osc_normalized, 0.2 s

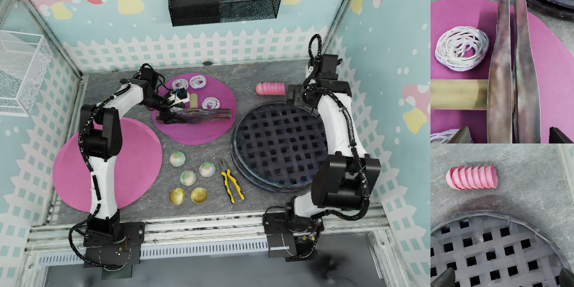R 376 -371 199, 55 -9 -83, -16 -99 0, 93. L 446 66 52, -1 -72 -69, -100 0 2, 70. Camera -139 -50 899, 46 -1 -89, -6 -100 -2

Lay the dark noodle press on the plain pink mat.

[0.000, 0.000, 0.000, 0.000, 0.000, 0.000, -1.00, 0.000, 0.001, 0.003, 0.000, 0.000, 0.000, -0.50]
